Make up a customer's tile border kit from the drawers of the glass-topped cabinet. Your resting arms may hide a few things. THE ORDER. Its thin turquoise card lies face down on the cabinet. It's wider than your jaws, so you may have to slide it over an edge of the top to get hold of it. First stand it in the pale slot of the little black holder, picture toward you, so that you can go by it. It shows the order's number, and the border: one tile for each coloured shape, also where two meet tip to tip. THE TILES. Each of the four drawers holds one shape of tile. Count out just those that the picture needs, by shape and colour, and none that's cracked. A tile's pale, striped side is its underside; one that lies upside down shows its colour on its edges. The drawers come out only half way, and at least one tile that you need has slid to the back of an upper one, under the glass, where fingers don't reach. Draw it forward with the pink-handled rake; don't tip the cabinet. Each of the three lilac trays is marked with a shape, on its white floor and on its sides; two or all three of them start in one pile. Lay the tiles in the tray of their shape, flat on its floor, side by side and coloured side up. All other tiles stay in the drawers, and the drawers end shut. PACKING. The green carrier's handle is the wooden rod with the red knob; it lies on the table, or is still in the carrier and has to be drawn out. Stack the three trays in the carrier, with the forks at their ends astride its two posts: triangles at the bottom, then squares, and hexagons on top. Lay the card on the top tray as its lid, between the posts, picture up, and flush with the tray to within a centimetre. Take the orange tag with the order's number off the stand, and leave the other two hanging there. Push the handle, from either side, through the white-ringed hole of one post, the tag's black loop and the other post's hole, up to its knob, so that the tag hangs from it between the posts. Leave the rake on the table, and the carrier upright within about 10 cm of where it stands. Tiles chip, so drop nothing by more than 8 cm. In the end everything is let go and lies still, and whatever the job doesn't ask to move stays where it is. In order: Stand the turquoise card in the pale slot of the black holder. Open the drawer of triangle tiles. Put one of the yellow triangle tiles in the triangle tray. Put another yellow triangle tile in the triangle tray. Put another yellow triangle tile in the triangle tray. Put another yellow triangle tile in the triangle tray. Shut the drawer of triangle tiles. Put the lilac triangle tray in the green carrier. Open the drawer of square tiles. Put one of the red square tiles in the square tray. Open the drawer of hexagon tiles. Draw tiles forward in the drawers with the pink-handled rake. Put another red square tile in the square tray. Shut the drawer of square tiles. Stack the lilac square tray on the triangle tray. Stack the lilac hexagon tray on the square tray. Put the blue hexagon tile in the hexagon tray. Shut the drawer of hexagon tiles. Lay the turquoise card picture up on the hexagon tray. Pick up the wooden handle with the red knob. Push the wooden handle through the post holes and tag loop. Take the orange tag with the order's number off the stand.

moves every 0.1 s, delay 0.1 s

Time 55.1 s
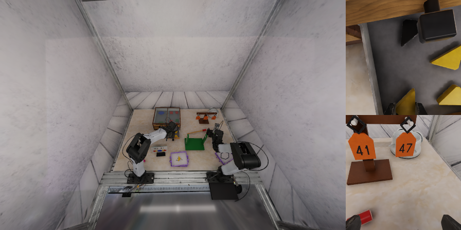C549 R600703378525537589597493476089 L494710367508590543598500482020

L528451434502508495490
L531459431501507496490
L528472441501503497490
L525483444501500499490
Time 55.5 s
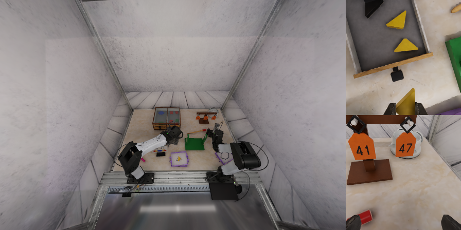C549 R600703378525537589597493476089 L505700344515590540595498469020

L524496447501501498490
L525505450501502497490
L527513459500503498490
L533515468500504498490
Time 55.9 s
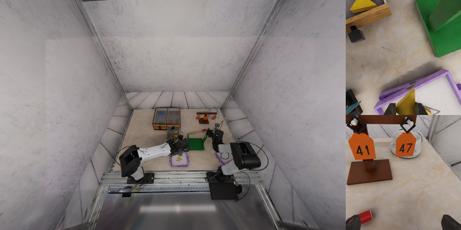C549 R600703378525537589597493476089 L512705324515592536592500461020

L532513482501502498490
L528508490502501497490
L523494500503499494490
L520485505504498492490
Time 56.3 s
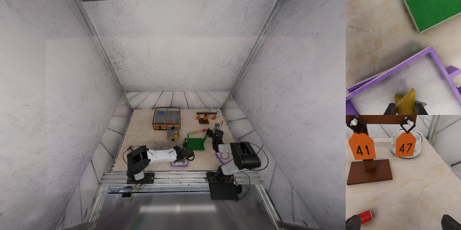C549 R600703378525537589597493476089 L517714317511594532590504457020

L518482507504498492490
L516483507504499493490
L515484506504499494490
L514484506504499494490
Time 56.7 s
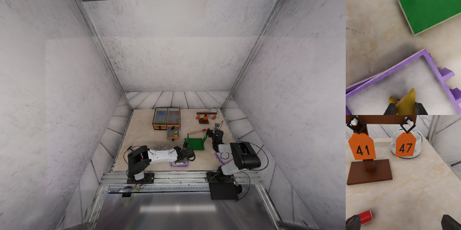C549 R600703378525537589597493476089 L519712317513594533591502458020

L512486505504499495490
L506492503502500497490
L503495501
L502496501
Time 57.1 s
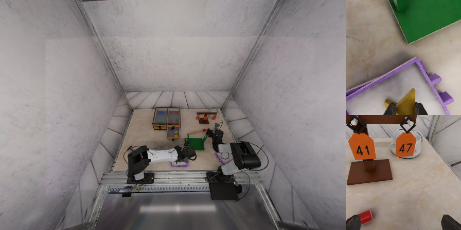C549 R600703378525537589597493476089 L521710318515592535591501458020

L501497501
L501497500
L500498500
L500498500
L500498500
L500498500
L500498500
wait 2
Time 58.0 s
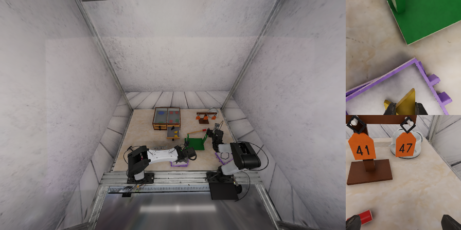C549 R600703378525537589597493476089 L521709319516592535591500458020

hold
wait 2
L500505500
L501509501
L501516501
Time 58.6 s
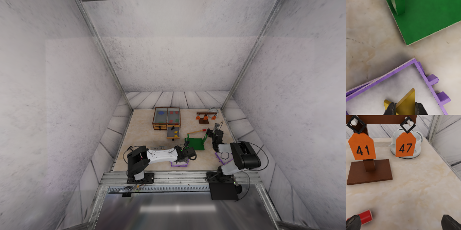C549 R600703378525537589597493476089 L522709319517592536591499458020

L500524500
L497529499
L496531499499500503490
L496528499499500504490
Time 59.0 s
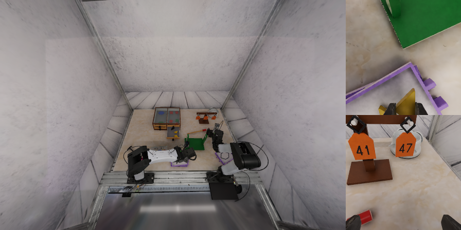C549 R600703378525537589597493476089 L523712319520591536591497458020

L496524499499500504490
L496519499499500503490
L494518499499500504490
L493517498499500504490
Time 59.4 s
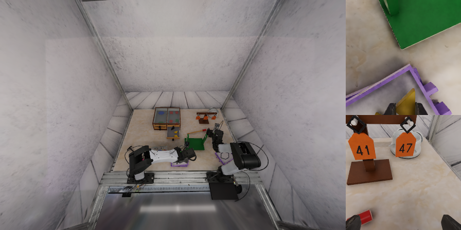C549 R600703378525537589597493476089 L524714319520591536591496458020

L493516498499500505490
L492516498499500505514
L492516498499500505512
L493515498499500505508
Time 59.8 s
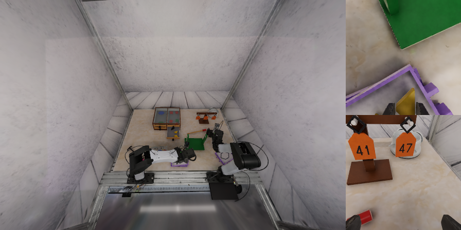C549 R600703378525537589597493476089 L523716319519591536591498458031

L495510499499500503500
L498504500
hold
L500492500
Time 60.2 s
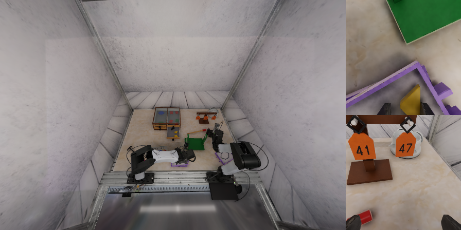C549 R600703378525537589597493476089 L522718319517592535591500458031

L500484500
L495466506502501498500
L491449512504501496500
L486435526507502493506
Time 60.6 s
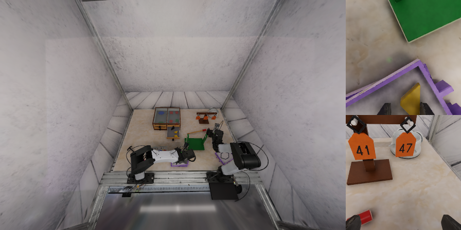C549 R600703378525537589597493476089 L520714319516592535590500457031

L482431539509502491506
L480446553509502492509
L481461559508503494506
L484479562506504497508
